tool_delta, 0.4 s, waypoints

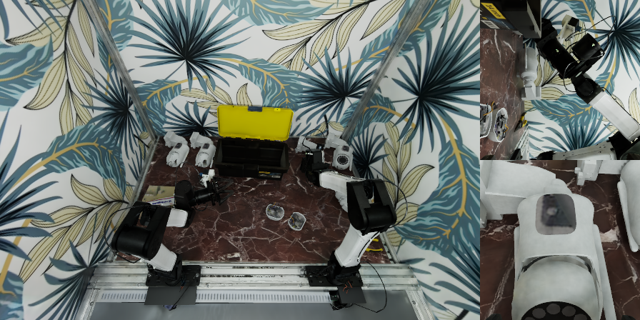R 375 792 597, 37 59 71, 91 -10 -39, 73. L -37 708 414, 94 0 34, 0 -100 0, 79. Camera 884, 0 79 62, 100 0 0

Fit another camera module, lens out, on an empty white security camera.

R490502488502497498499 L500500500500500500501
